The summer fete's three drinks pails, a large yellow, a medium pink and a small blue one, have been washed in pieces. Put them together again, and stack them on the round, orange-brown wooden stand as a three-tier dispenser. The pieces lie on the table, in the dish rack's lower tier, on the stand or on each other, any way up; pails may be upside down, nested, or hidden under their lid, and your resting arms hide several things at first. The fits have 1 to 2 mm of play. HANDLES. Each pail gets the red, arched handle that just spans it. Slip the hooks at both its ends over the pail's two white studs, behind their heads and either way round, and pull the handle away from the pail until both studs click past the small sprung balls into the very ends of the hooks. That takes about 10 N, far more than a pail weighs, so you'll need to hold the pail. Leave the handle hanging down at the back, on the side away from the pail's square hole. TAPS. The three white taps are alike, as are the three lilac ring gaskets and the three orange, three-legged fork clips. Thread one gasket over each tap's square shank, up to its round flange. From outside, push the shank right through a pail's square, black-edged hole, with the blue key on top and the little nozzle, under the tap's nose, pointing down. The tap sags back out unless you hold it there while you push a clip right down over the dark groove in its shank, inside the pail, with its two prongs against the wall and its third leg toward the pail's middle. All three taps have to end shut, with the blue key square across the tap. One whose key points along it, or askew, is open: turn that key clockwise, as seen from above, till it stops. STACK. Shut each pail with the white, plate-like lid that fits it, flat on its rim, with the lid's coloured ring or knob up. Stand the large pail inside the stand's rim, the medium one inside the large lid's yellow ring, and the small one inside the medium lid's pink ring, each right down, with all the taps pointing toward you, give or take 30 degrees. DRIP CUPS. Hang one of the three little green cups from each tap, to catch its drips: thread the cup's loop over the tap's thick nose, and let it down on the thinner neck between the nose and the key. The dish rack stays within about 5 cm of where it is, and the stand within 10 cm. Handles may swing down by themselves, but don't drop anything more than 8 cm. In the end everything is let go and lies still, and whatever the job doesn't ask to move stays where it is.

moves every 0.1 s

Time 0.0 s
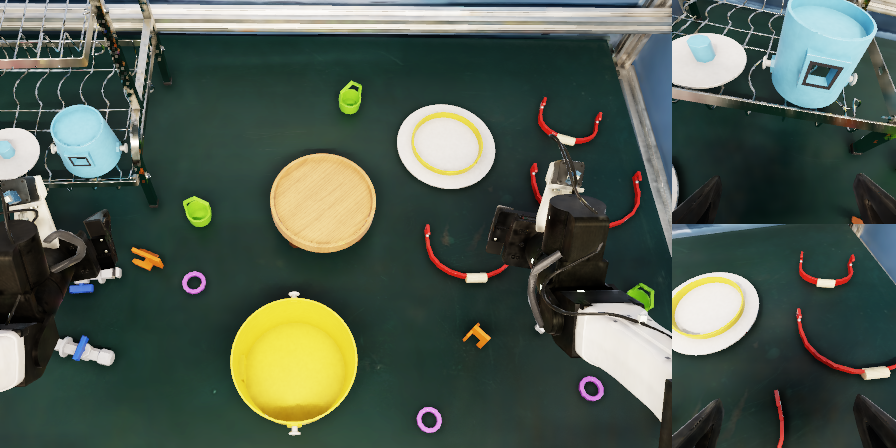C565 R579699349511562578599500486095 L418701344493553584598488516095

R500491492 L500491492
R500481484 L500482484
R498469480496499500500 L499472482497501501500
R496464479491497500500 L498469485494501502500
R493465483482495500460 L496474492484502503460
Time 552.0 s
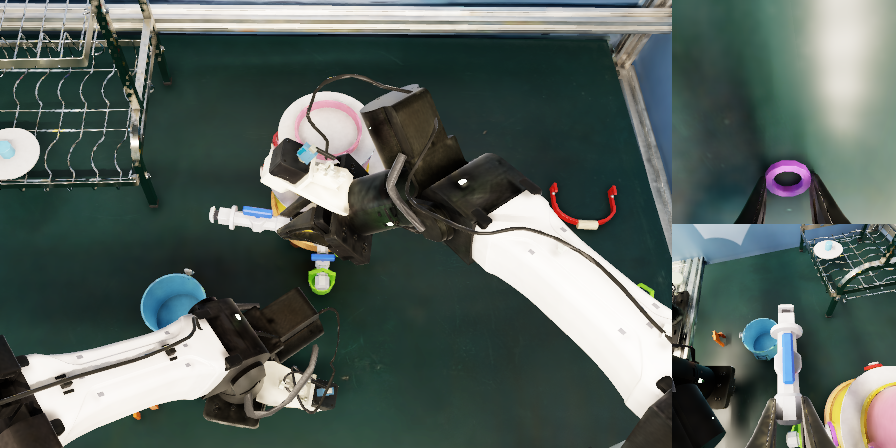C565 R493662326420560505512506599018 L480716288499600499484499401030

L500468500
L503469502
L503476503
L501486501
L501490501
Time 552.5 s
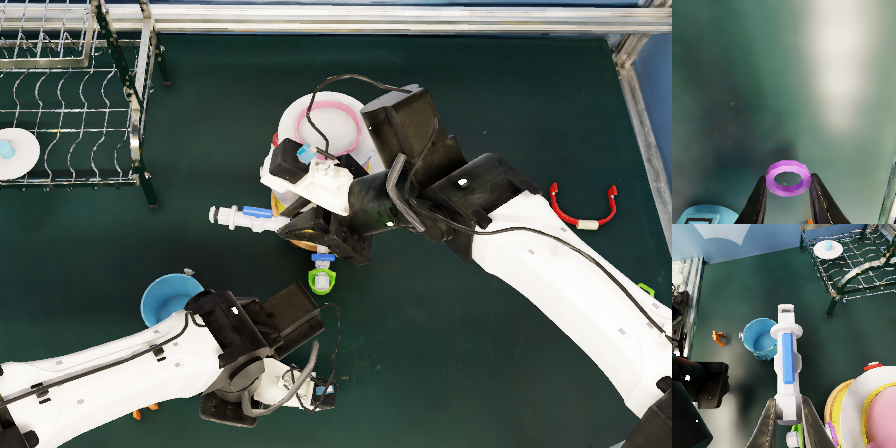C565 R493662326420560505512506599018 L480710288498600499484498401030

L503490503
L504490503
L504491503
L503493503
L502496502
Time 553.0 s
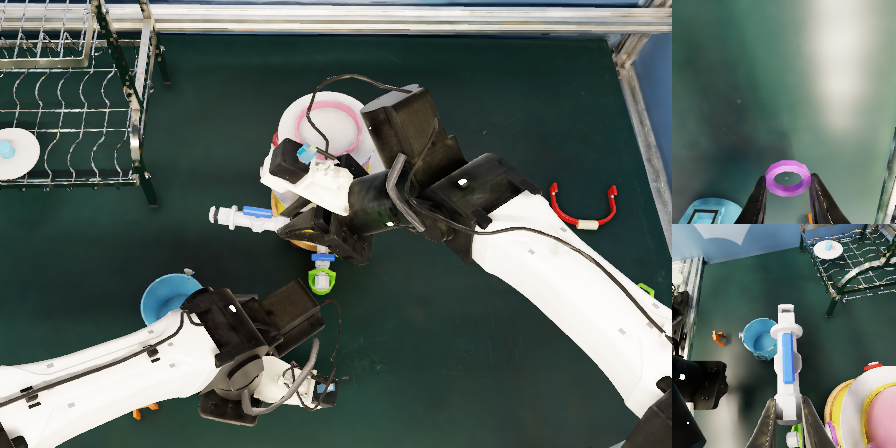C565 R493662326420560505512506599018 L481708288499600500484500401030

hold
hold
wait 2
L500495501496499496490
L499490503492497492490
L499484506489495486490
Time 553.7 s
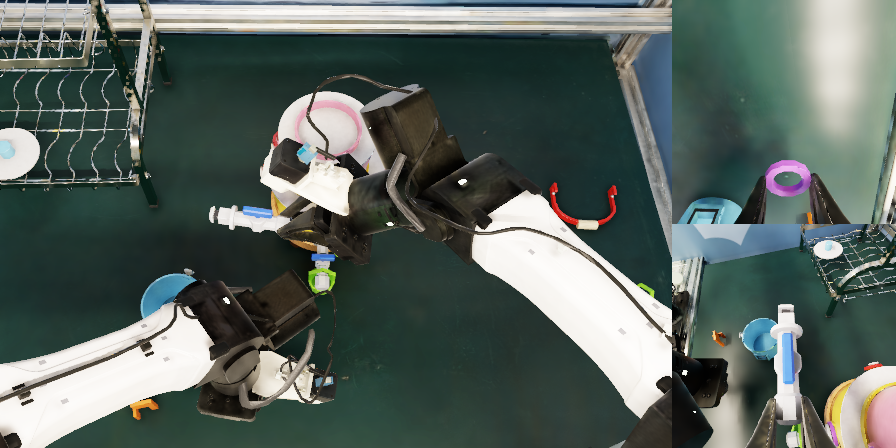C565 R493662326420560505512506599018 L480706289503600496486496401030

L499481508488495482490
R506512494498500504490 L501478506488496478490
R512523488496501509490 L503477505488497476490
R516531480494501512490 L504476505490498476490
R516526481495501515490 L503476505492499476490
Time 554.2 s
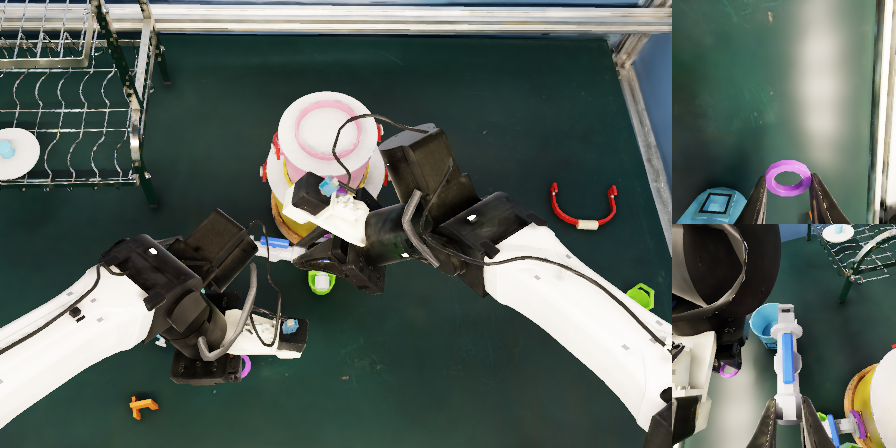C565 R497671321419558503512512599018 L479699294527595488495489401030

R509512488498501515490 L504480502494501480490
R506509487501499517490 L503478504495500479490
R506510484502499518490 L502475505496500477490
R505508487501499515490 L502479504497500481490
R498504491504498515490 L501475506499499479490
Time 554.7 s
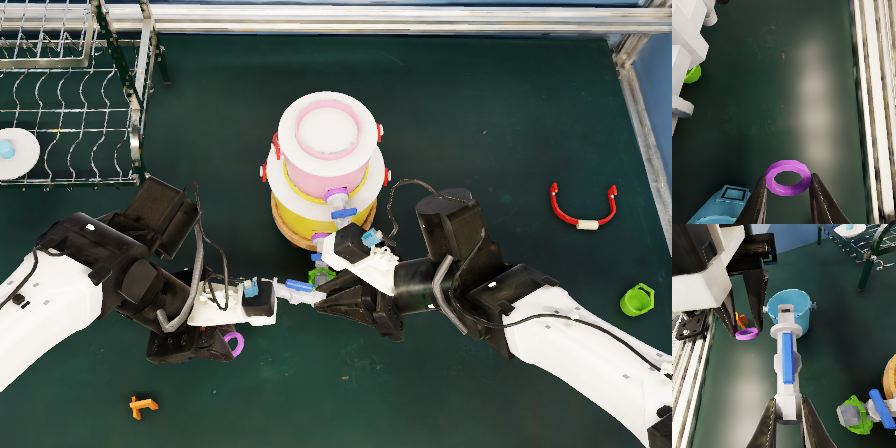C565 R503683311410544500510519598018 L477690299552585486497486401030

R491499497508497518490 L500471507500499477490
R486501497512494520490 L496465511502497473490
R481503497514493521490 L494462512504497472490
R481498499514493520490 L496462509505499472490
R484491497514493518490 L496466506505499475490
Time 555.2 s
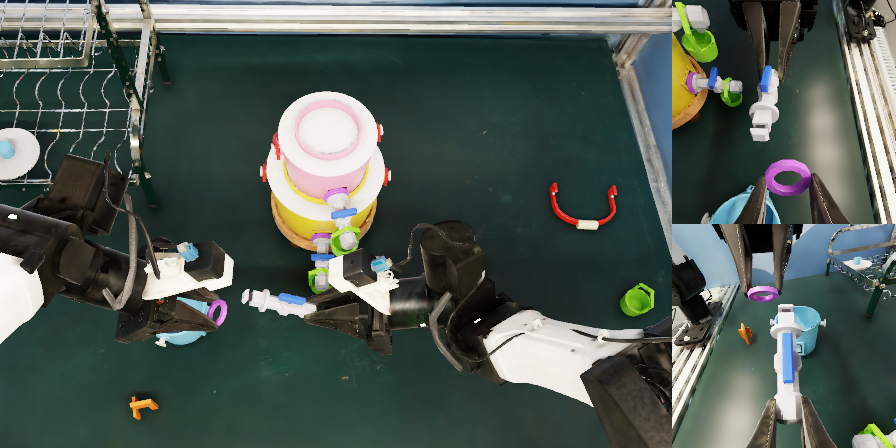C565 R499687309403525499501510599018 L473677305574567496502492400030

R488485497513494515490 L498473503505500479490
R492487498509496510490 L501477502505500481490
R495493498505498506490 L502481502505500483490
R497499498 L503487502504501487490
R498504498 L506494502503501490490
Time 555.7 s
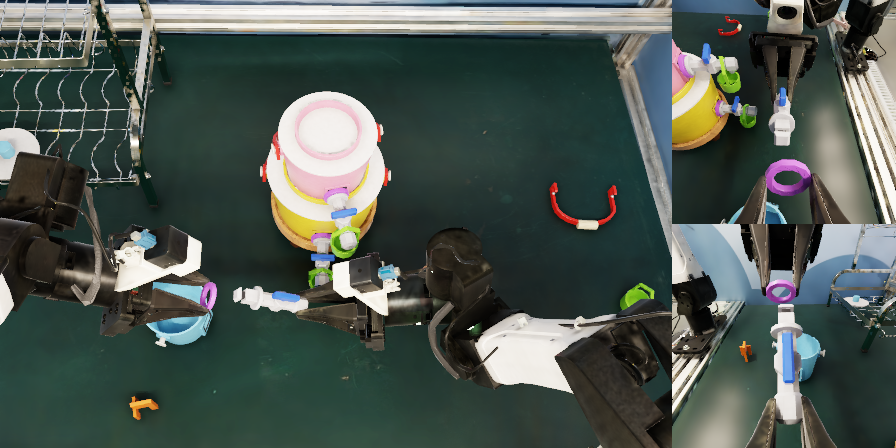C565 R497682309401513497497498600018 L472669307584554502504498400030

R498507498497500499490 L509500501502501493490
R499509499496500499490 L511503500501501494490
R499508499496500498490 L511503500501501495490
R500506500497500499490 L510502500500501496490
L509502500500500496490
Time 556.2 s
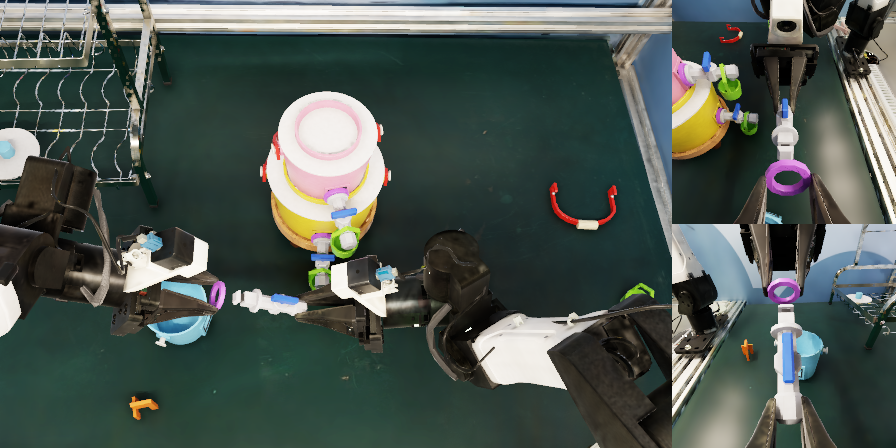C565 R497684309401514497497501600018 L475670307586552502503500400030

L510503500500500496490
L508504500500500497490
L506502500
L503501501
L503502500
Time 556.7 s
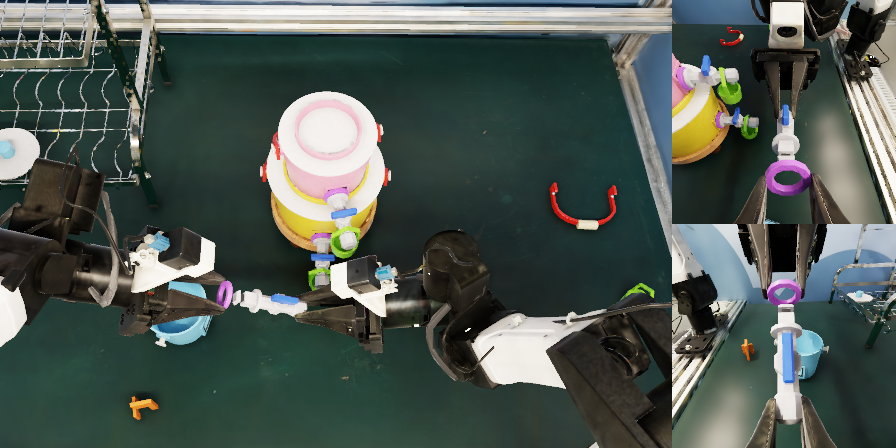C565 R497684309401514497497501600018 L476670307586551503503500400030

L502502499
L502503499
L502502499
L502500499
L502498500
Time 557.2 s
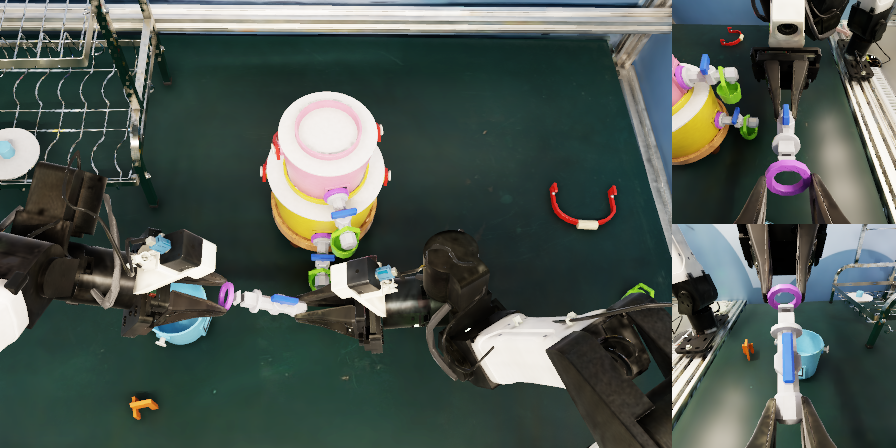C565 R497684309401514496497501600018 L477671307586550503504500400030

L501499499
hold
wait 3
L500500500499500501490
L500500501499500502490
hold
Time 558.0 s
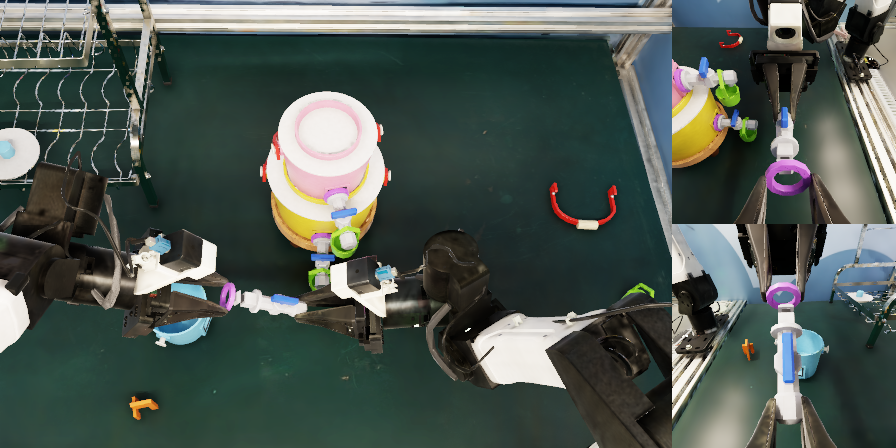C565 R497684309401514496497501600018 L477671307587549502503500400030

hold
L501501502
L503502503
L503502503
L501502505
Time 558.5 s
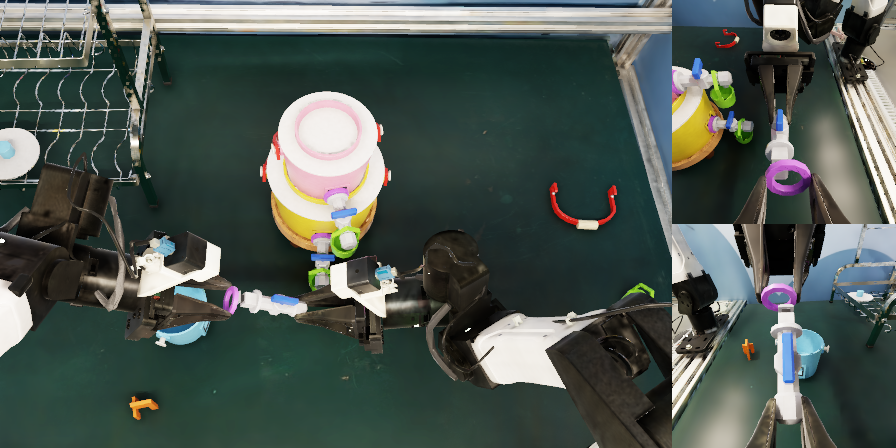C565 R497684309401514496497502600018 L478671306587549501502498400030

L500502506
L499502505
L499502505
L499502505
L499502505
L499502505
L500501504
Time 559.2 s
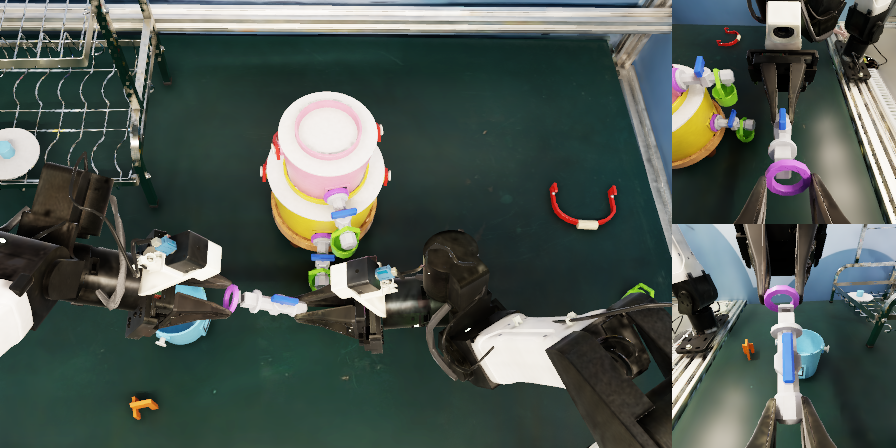C565 R497684309401514496497502600018 L478671307587550502503498400030

L500500503
hold
hold
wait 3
L498499500500500501490
L495499500500500502490
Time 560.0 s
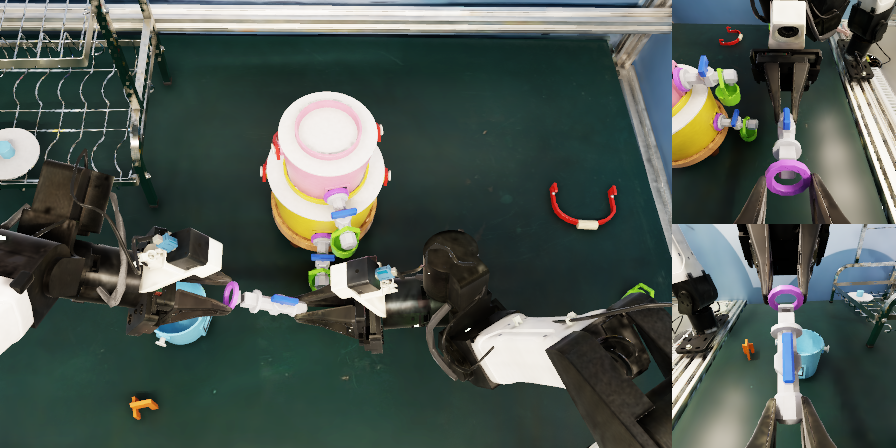C565 R497684309401514496497502600018 L478671308586551502503499400030

L495500499
L496502497
L496503497
L497503498
L499503498
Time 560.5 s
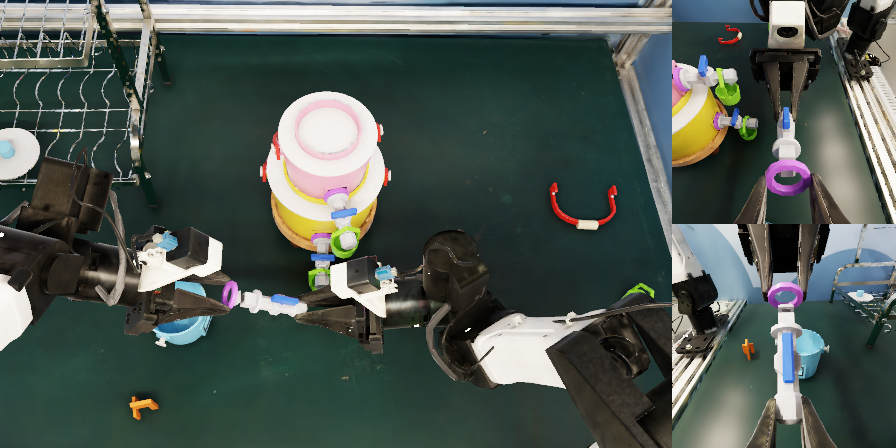C565 R497684309401514496497502600018 L478671307585552502503499400030

L502504498
L502503499
L502503499
L501503499
L501503499
L501503499
L501503499
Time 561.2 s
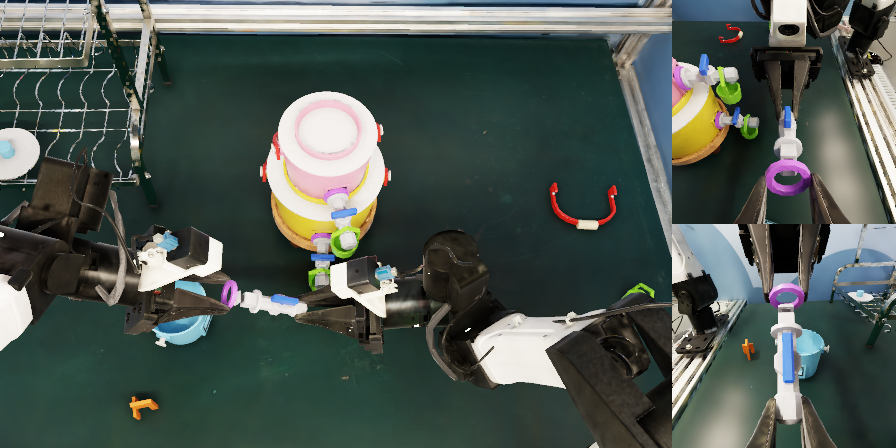C565 R497684309401514496497502600018 L477671308585552503503500400030

L501503498
L501503498
L501503498
L500502498
L500501499
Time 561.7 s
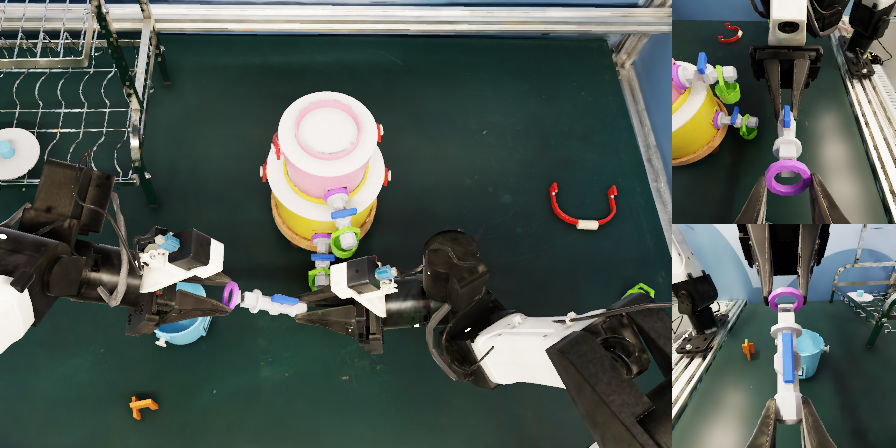C565 R497684309401514496497502600018 L478672308585552502503499400030

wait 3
L501500500
L503501500
L504502500
L505503500
L506504501
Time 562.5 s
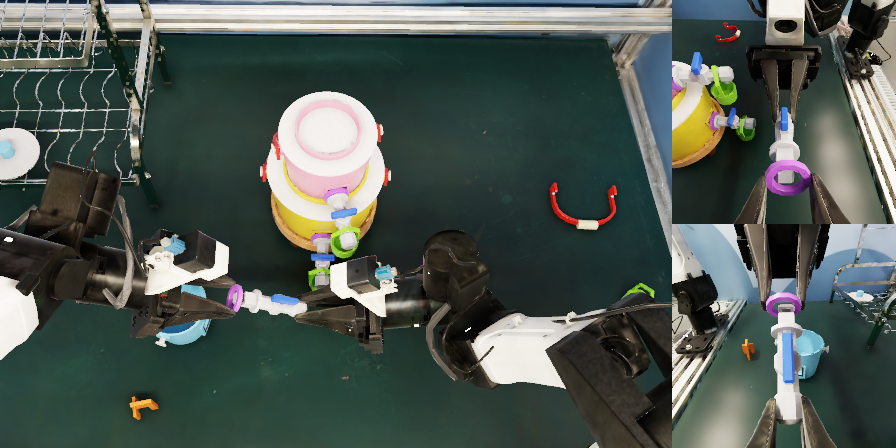C565 R497684309401514496496502600018 L479673307585552502503499400030

L507504502
L508504501
L508504502
L505502502
L503501502
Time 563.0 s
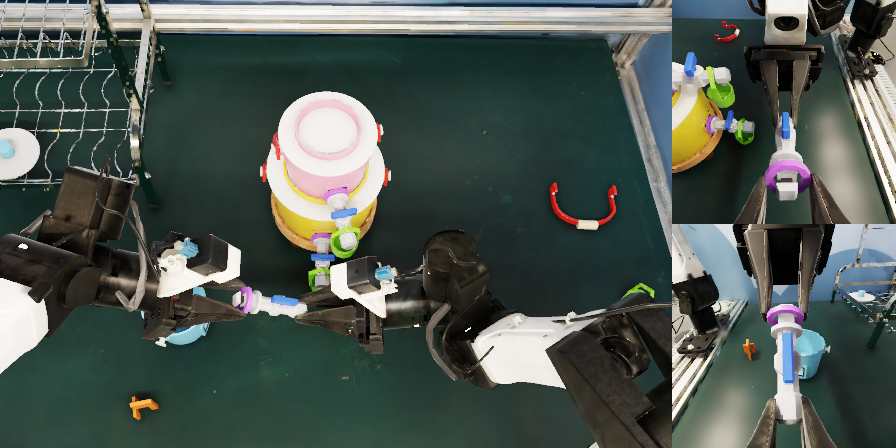C565 R497684308401514496496502600018 L482674307585553502503499400030

L501500502
hold
hold
hold
L504501500499500501490
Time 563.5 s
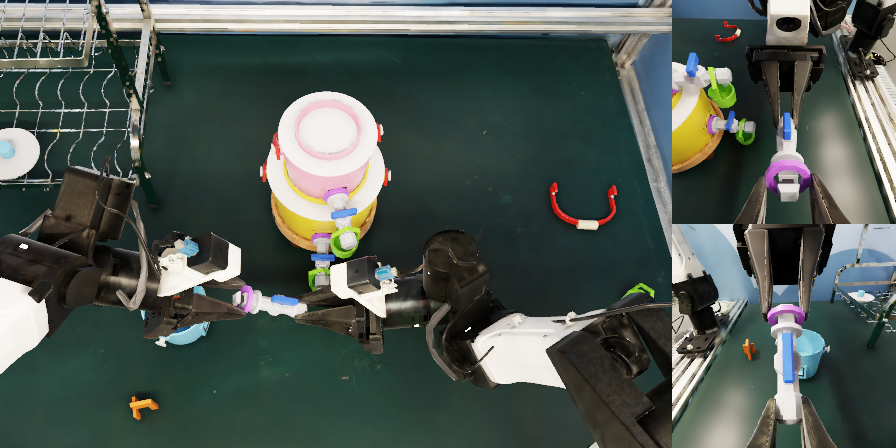C565 R497684308401514496496502600018 L482674307585553502503499400030

L507502499499501502490
L506501499
L504499500
L501497500500500501514
L501497500500500500514
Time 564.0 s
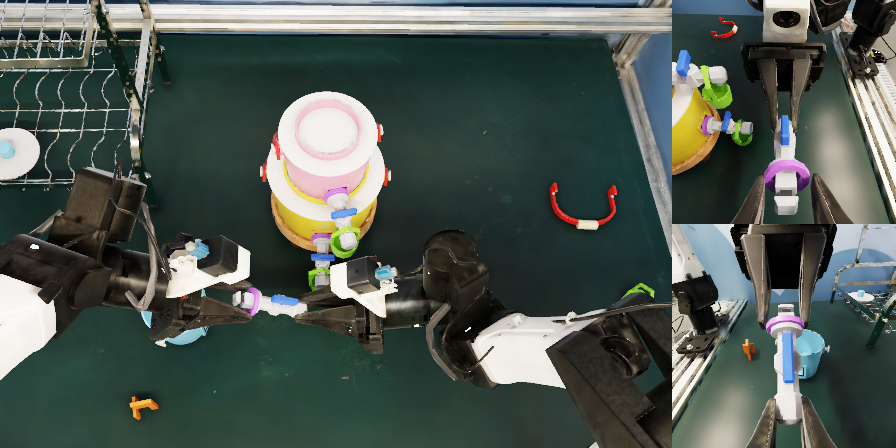C565 R497684308401514496496502600018 L483675307584554501503498400033

L500497500500500500510
L500497501
L500497501
L500497501
L492493501
L485489501
L478486501500500501500
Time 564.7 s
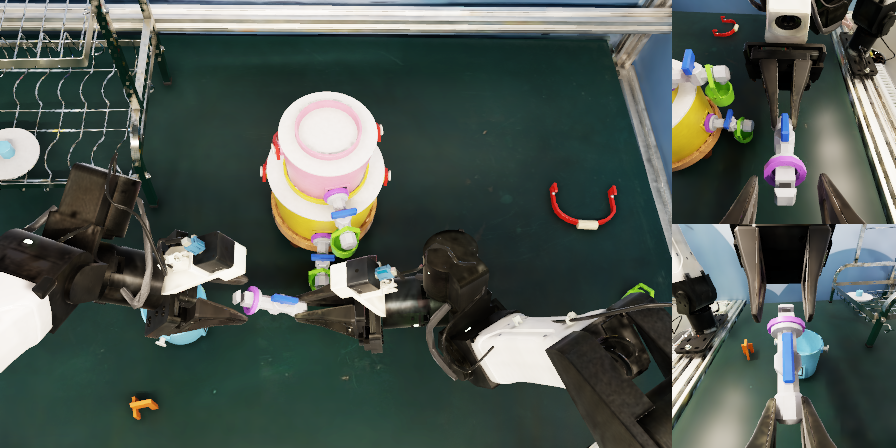C565 R497684309401514497497502600018 L481674308583555502504497400043

L475485499500500501500
L478492499496499505500
L481501500492497508500
L484510503488494513476
L483519507486491517476
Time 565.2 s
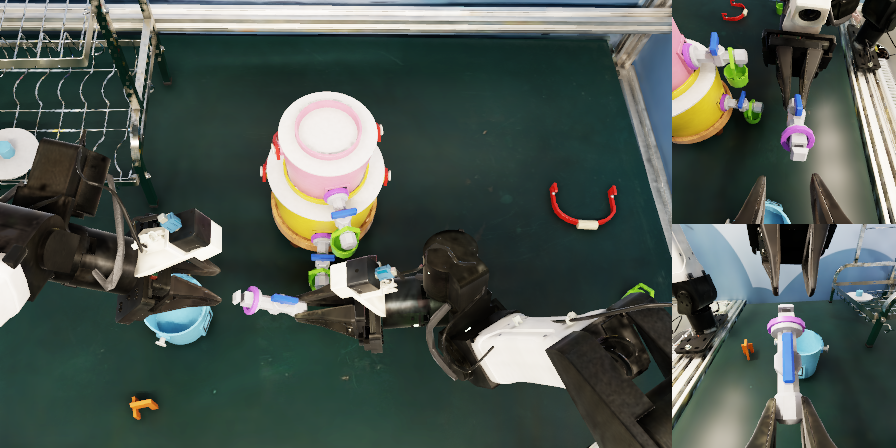C565 R497684309401514497497502600018 L474671311578562502509492401026

L482522508485488519488
L481521509485487520500
L480520509485486521500
L479520509486486521500
L478520508486485522500
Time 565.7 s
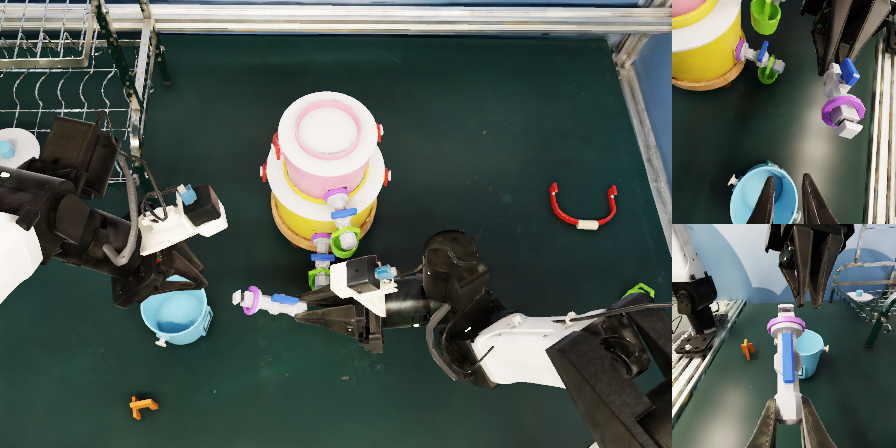C565 R497684309401514497497502600018 L468678316562579502528480406020

L477520506487485522500
L476518506487485522500
L475517505488485523500
L474516505489485523500
L473516504489486524500
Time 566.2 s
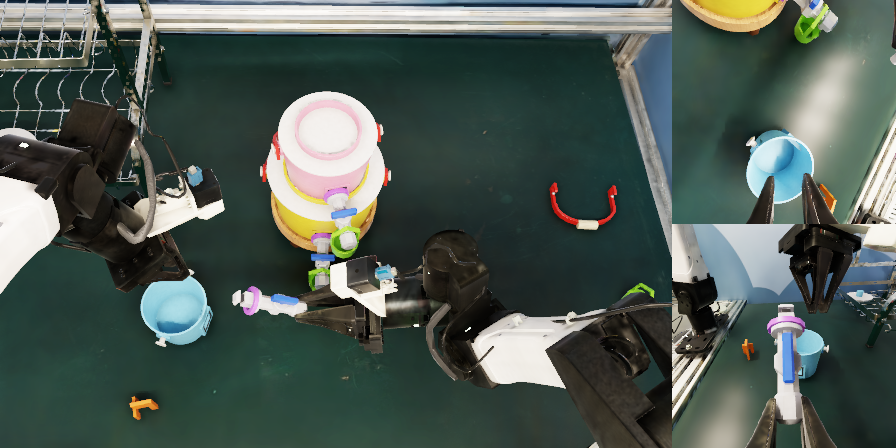C565 R497684309401514496497502600018 L461683320540592499549478416020

L472514504490486524500
L472513503491486523500
L477510500493489519500
L479509499494491516500
L482508499495492514500
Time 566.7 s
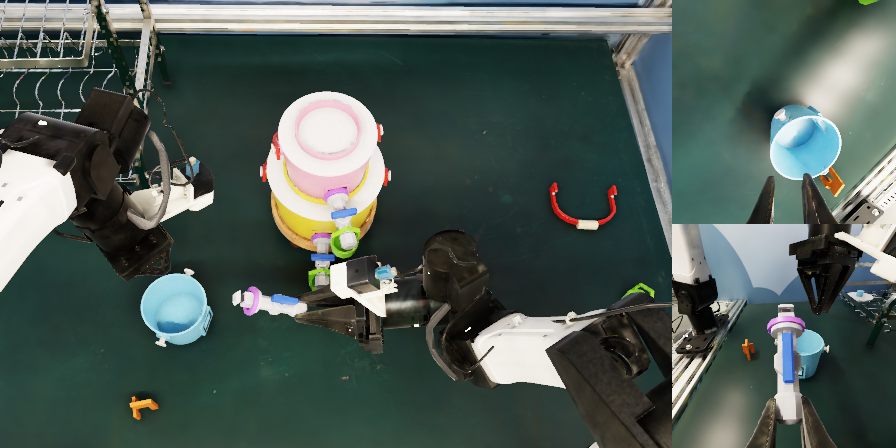C565 R497684309401514496497502600018 L454686322521598496563483424020

L483507499496493513500
L486506498496495511500
L490507498497497508500
L492509497497498507500
L494511497497498506500
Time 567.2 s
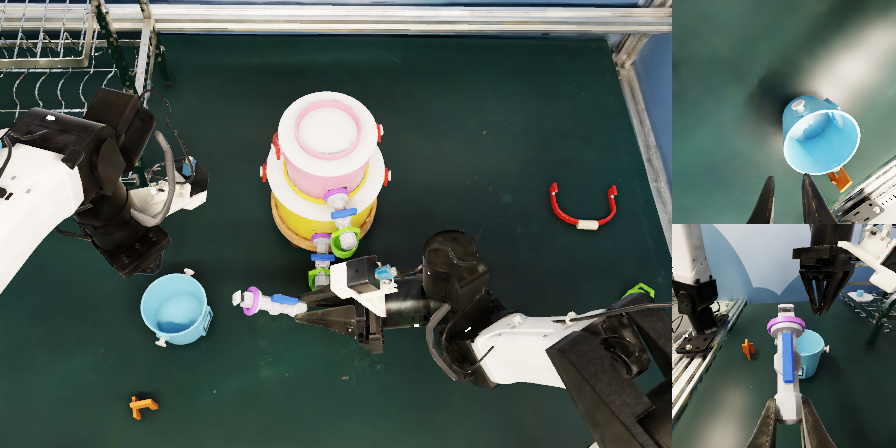C565 R497684309401514496497502600018 L451688323511599495569489429020

L494511496497498505500
L495510496497499504500
L496509496498499503500
L496508496498500502500
L496508495497500502500
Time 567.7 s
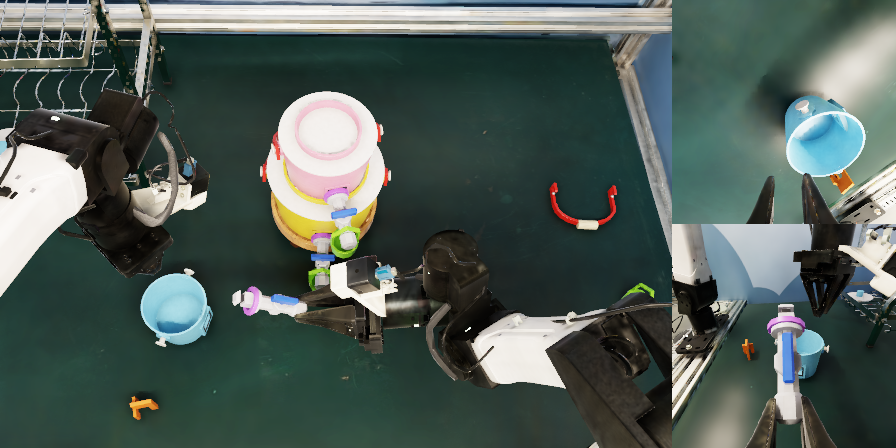C565 R497684309401514496497502600018 L450689324509599495570490430020

L496508495497500502500
L496508495497500502500
L496507495498500502500
L497504497
L499501499
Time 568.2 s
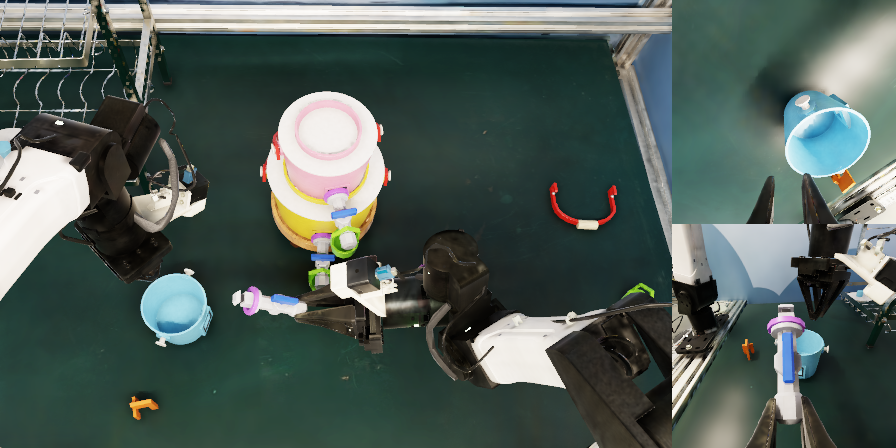C565 R497684309401514496497502600018 L449691322508599492571489430020

hold
hold
hold
L501504499
L501509497500499500500
L502514496
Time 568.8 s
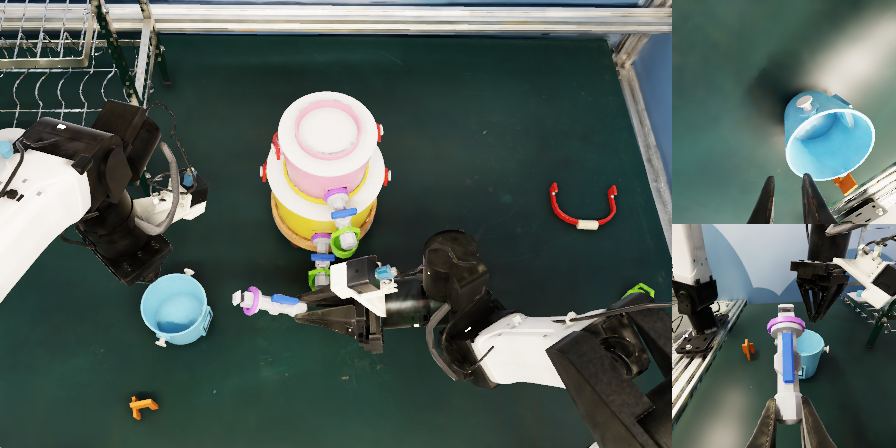C565 R497684309401514496497502600018 L449692322507599492571489430020

L502514498
L503513500
L503513502
L503513501
L503511502
